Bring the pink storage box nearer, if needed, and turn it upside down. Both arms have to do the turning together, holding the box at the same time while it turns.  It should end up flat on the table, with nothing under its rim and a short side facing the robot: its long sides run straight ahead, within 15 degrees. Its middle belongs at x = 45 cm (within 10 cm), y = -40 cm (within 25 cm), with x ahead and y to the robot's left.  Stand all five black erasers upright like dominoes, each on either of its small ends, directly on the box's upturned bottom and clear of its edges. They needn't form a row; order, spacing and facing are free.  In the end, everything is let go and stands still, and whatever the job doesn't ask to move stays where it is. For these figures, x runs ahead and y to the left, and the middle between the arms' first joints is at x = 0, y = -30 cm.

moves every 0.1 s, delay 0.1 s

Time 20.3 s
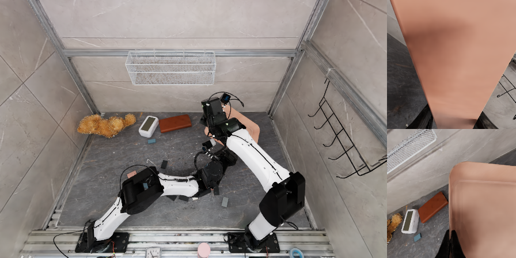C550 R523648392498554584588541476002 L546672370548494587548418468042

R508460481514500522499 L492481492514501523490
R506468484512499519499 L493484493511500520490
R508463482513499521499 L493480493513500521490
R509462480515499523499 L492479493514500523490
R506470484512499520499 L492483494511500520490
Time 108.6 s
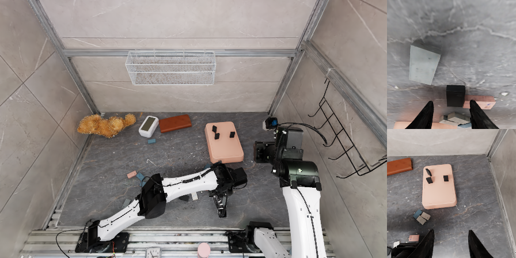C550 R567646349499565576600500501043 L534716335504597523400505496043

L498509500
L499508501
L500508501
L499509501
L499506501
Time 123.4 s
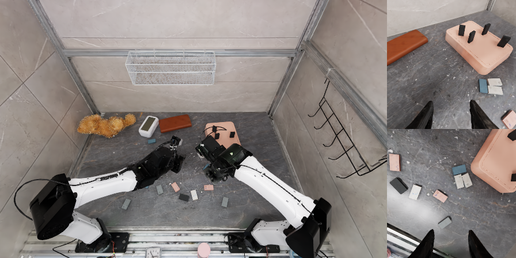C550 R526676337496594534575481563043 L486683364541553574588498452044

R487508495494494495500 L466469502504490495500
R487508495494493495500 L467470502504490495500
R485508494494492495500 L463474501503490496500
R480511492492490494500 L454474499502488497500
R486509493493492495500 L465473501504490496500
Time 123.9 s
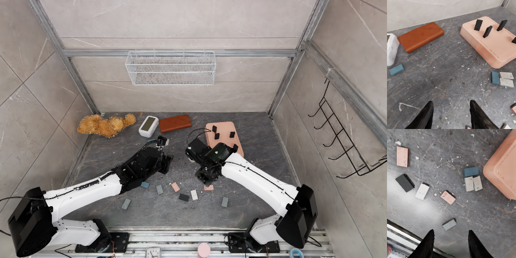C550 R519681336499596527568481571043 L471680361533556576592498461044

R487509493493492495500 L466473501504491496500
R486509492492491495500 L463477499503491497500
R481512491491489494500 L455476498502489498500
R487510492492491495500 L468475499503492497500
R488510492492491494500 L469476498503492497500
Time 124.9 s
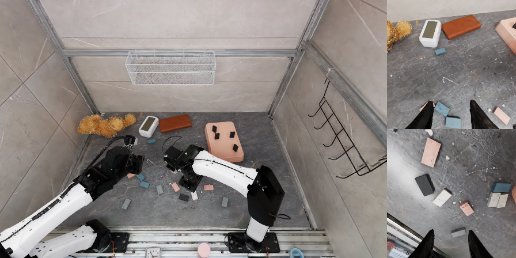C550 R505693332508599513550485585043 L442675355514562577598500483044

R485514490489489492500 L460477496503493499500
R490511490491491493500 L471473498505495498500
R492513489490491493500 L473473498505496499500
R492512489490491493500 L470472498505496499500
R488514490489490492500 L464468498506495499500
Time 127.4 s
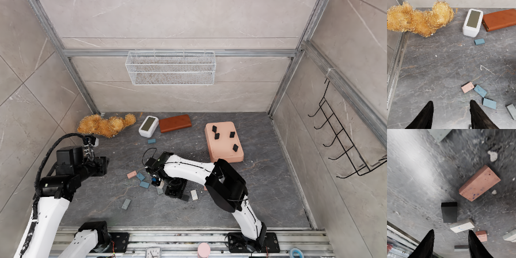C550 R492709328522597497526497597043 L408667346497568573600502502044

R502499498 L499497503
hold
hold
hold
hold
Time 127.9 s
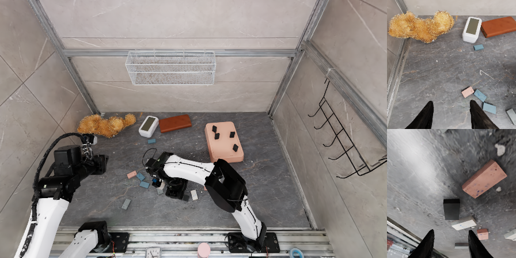C550 R493709327524597495525498597043 L408665347497565576600502502044

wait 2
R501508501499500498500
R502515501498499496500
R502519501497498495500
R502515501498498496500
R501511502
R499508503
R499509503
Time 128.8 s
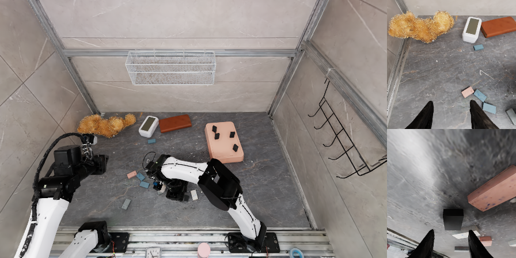C550 R493714327529595492524501597043 L408665347497565576600501502044

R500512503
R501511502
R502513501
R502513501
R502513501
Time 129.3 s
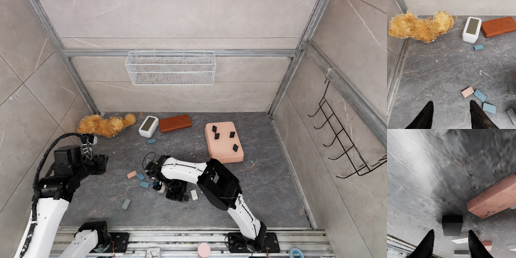C550 R493716327528596493523500597043 L408665347497565576600501502044

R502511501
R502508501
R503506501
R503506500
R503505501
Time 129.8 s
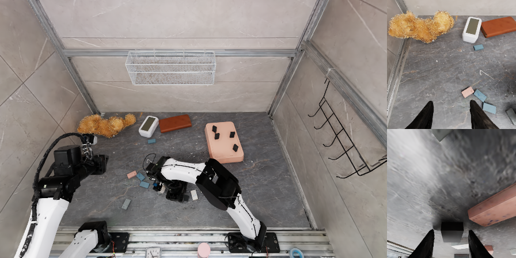C550 R493718327528596493523500597043 L408665347497565576600501502044

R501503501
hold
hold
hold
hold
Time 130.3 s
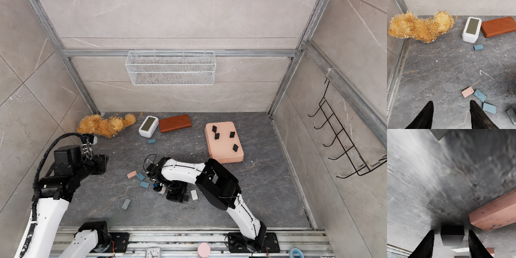C550 R493719327528596493523500597043 L408665347497565576600501502044

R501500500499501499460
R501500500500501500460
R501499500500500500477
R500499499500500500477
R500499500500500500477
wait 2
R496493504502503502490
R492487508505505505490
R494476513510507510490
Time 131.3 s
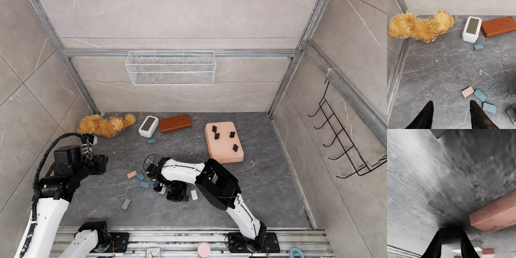C550 R493719327528596493523500597024 L408666347497565576600501502044

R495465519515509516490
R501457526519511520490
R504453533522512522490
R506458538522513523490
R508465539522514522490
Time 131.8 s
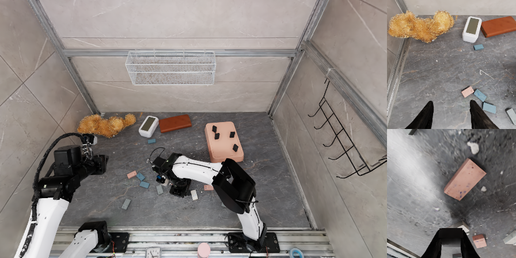C550 R496710332513599505533491594024 L408666347497565576600501502044

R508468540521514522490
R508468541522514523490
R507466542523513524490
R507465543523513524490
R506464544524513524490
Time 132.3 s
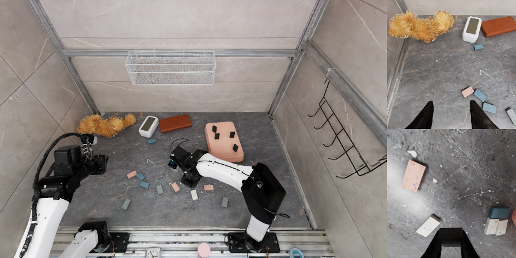C550 R504704343495597524550482585024 L408666347497565576600501502044

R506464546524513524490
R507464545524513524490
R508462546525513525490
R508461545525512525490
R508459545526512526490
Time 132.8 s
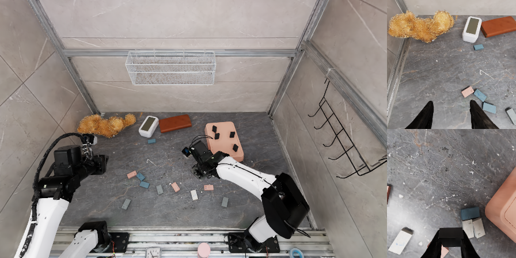C550 R513699355482588545567478571024 L408666347497565576600501502044

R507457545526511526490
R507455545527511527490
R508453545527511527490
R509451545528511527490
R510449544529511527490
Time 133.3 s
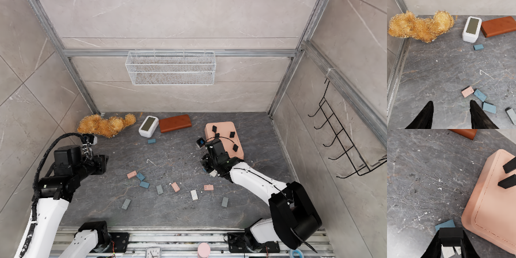C550 R521696368474572565582480554024 L408666347497565576600501502044

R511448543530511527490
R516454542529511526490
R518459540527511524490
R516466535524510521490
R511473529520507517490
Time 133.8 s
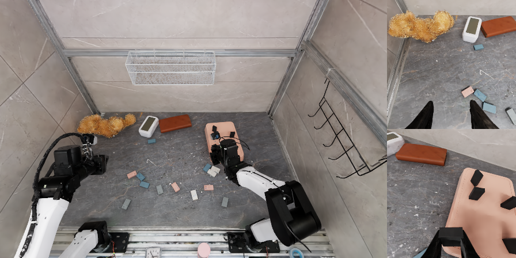C550 R531693380474551582593489536024 L408666347497565576600501502044

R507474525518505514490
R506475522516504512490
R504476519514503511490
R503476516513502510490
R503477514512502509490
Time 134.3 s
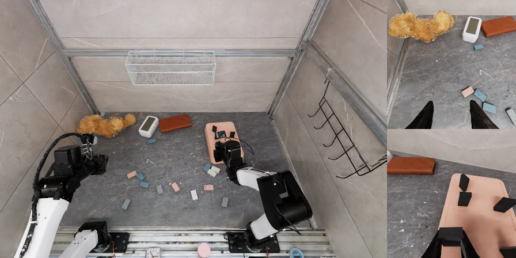C550 R535696387476542587596495528024 L408666347497565576600501502044

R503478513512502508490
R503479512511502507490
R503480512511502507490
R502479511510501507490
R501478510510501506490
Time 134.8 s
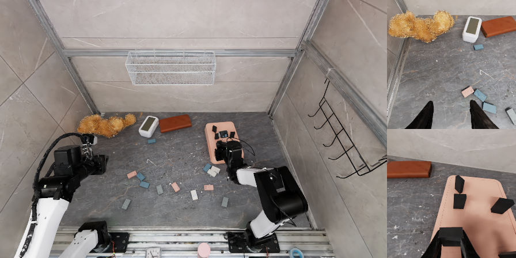C550 R537697389478540589597497526024 L408666347497565576600501502044

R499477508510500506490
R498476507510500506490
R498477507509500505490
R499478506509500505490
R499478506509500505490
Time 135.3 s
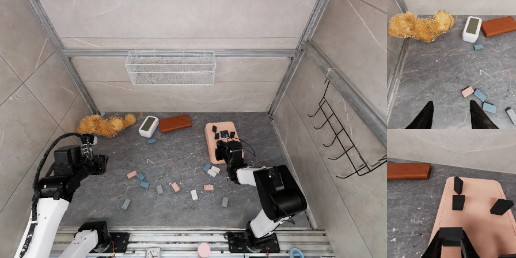C550 R537697390477538590597498525024 L408666347497565576600501502044

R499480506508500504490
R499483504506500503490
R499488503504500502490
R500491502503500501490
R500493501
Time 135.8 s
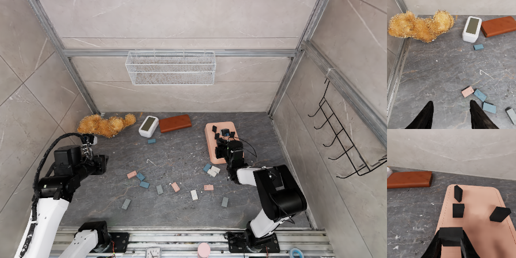C550 R537693391476532592597500525024 L408666347497565576600501502044

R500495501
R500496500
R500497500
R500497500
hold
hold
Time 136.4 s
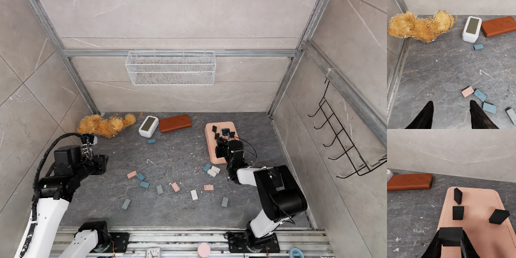C550 R537692392476531592597500525024 L408666347497565576600501502044

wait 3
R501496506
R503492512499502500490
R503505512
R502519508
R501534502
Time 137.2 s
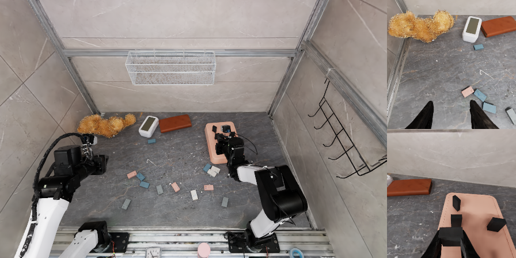C550 R537689394477528593597500524024 L408666347497565576600501502044

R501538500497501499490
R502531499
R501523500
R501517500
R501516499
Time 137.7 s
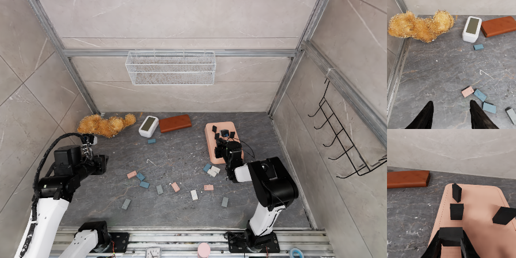C550 R537698395477530592597500524024 L408666347497565576600501502044

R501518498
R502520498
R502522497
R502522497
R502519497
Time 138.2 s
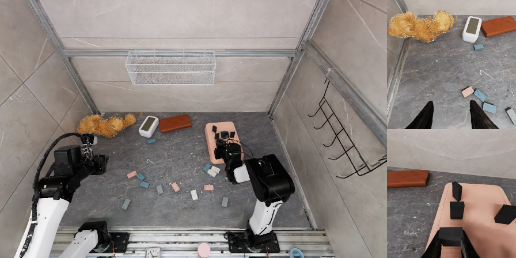C550 R537701395477529593597500524024 L408666347497565576600501502044

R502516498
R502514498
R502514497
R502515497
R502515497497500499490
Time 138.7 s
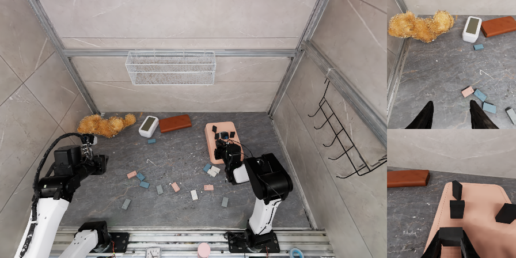C550 R537702395476528593597500524024 L408666347497565576600501502044

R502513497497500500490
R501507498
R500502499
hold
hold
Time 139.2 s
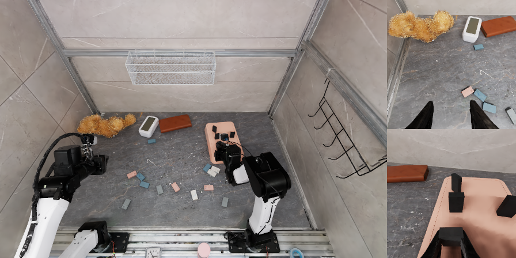C550 R537705394477530592597500524024 L408666347497565576600501502044

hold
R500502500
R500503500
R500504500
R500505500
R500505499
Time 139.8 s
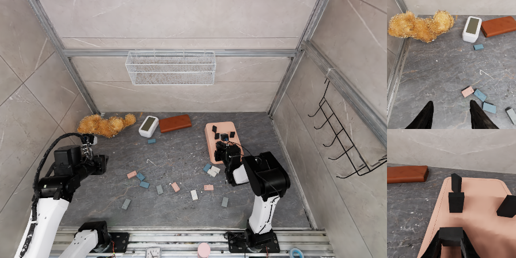C550 R537705395477529593597501524024 L408666347497565576600501502044

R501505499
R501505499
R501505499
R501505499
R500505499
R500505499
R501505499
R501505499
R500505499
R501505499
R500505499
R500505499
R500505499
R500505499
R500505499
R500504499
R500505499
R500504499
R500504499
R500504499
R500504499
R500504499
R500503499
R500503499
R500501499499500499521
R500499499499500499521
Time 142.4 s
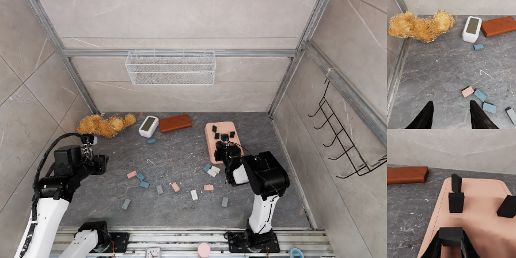C550 R537705395476529593597501524025 L408666347497565576600501502044

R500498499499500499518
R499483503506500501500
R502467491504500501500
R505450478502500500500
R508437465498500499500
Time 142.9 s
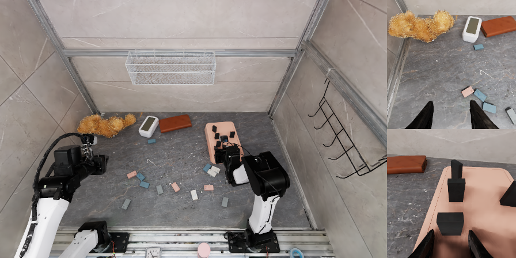C550 R538709391477538590597501524043 L408666347497565576600501502044

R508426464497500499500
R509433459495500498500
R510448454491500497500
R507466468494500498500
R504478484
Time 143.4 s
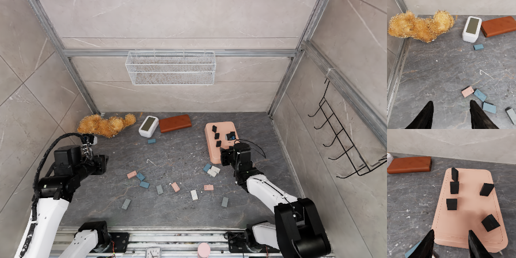C550 R542689375479549585597501524043 L408666347497565576600501502044

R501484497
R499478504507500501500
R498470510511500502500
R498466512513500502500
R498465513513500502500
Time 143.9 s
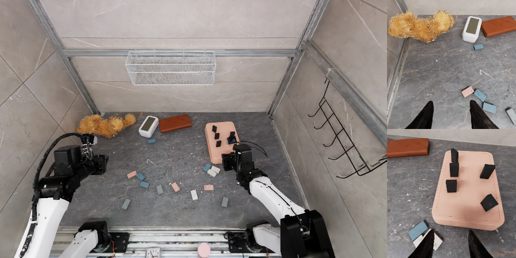C550 R544692369480559579597501524043 L408666347497565576600501502044

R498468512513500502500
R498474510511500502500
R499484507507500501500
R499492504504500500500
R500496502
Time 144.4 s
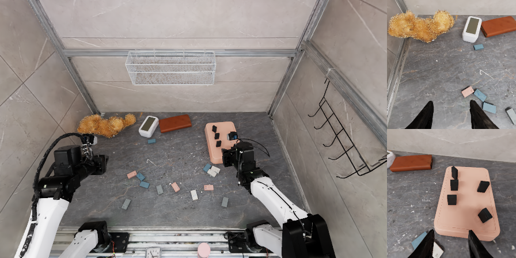C550 R543684372479550584597501524043 L408666347497565576600501502044

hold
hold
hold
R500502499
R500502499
